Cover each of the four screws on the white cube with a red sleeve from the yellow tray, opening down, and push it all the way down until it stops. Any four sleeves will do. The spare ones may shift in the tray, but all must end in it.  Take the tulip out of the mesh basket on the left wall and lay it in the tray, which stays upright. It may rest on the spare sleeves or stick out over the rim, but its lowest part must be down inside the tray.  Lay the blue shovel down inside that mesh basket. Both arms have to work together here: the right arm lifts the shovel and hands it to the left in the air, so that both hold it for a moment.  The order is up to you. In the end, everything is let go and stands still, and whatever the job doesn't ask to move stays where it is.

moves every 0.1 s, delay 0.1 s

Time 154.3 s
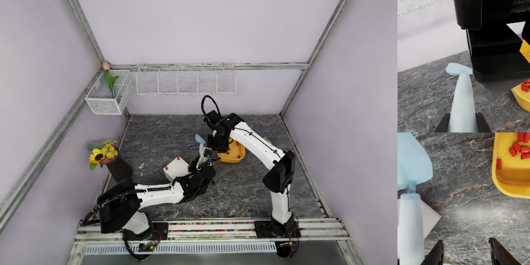C551 R521676364480598509598521497049 L502674356501522598596527493022

R532485491505478510500 L481473530501484494490
R530487492506479511500 L479474528501483495490
R530490491506479511500 L477474528501483495490
R520489493506483509500 L482482520501487497490
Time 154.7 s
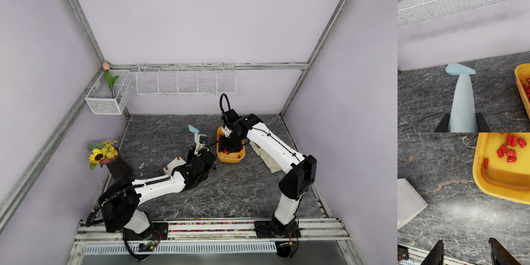C551 R533675361471596506595528512049 L496665367487521597597521509022

R519489493508483509500 L480482518501487497490
R520490492509483510500 L478481519501487497490
R527491489509482511500 L474474523502485495490
R521489493508486510500 L479478518503487496490
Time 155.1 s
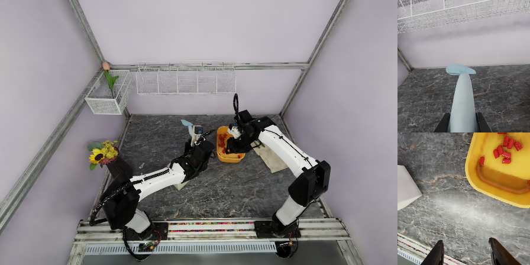C551 R541674359464593507591534525049 L490658373476520595596517521022

R519488494511485509500 L478479515503487496490
R518490493512484509500 L476480515502487497490
R523492490513483510500 L471475519502485496490
R518490493511487509500 L476478514503487496490
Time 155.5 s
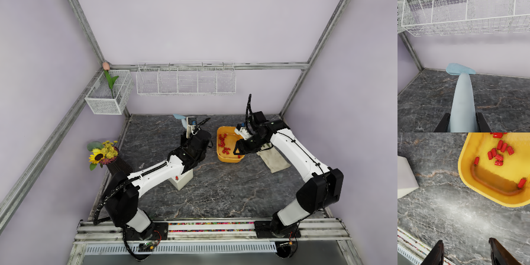C551 R550673358457590510585537536049 L483651379465519592594513533022

R516490493513487509500 L475479512503488497490
R516490492514486509500 L473481511502487497490
R521492490515485509500 L467476514503485497490
R516490493513488508500 L473479510503488497490
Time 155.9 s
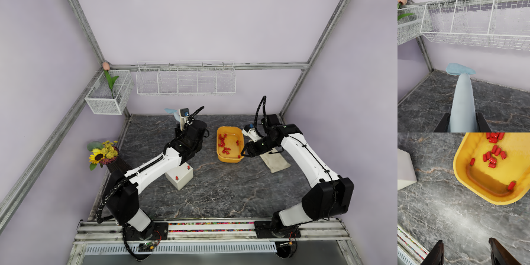C551 R558673357451586515580538547049 L475644384455518587589508544022

R513490493515488507500 L473480507503488497490
R514491492516487507500 L472481506502488497490
R518492490517487508500 L466475509503486497490
R514491493515489507500 L471480506503488498490
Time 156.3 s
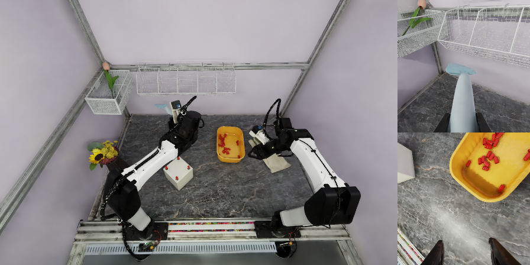C551 R566672355446582521575535556049 L466637388446517583584503554022

R511491493516489506500 L471482503503488498490
R511491492517489505500 L471482502503487498490
R516491491519490505500 L465477503504486497490
R512490493516491504500 L471480502504488498490
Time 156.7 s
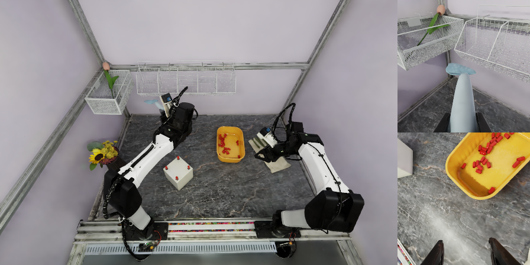C551 R573671354443577528571529564049 L457631390438516576577499563022

R510491493517491504500 L470481499503488498490
R508491493517491504500 L472483499502488499490
R509492492517492504500 L471483499503488498490
R508491494516493503500 L473485498503489499490
